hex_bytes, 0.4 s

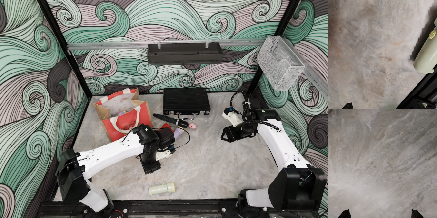R 287 711 441, -29 92 27, 91 18 37, 58. L -87 735 315, -10 99 6, 41 10 -91, 59. Camera 879, -2 75 66, 100 3 0

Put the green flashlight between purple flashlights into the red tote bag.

8008008008008008005E583AA0390E75880DA06590
